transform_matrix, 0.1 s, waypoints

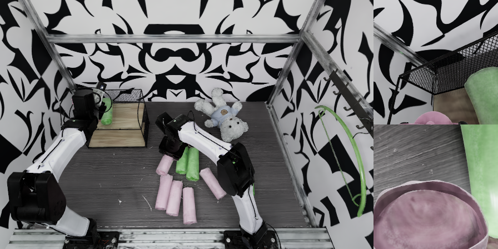R 319 17 106, 5 21 -98, -33 -92 -21, 38. L 492 347 275, 88 32 -36, 4 -80 -60, 35. Camera -127 -44 899, 62 -2 -79, -1 -100 2
right matrix: 0.943 -0.329 0.048 0.319 -0.332 -0.920 0.210 0.017 -0.025 -0.213 -0.977 0.106; gripper: 0.038
left matrix: 0.480 0.043 0.876 0.492 -0.514 -0.795 0.321 0.347 0.711 -0.605 -0.359 0.275; gripper: 0.035

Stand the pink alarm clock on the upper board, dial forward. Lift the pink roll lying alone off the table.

right matrix: 0.938 -0.338 0.075 0.321 -0.346 -0.909 0.231 0.017 -0.010 -0.243 -0.970 0.120; gripper: 0.000
left matrix: 0.515 0.009 0.857 0.484 -0.514 -0.797 0.317 0.347 0.686 -0.603 -0.406 0.254; gripper: 0.058
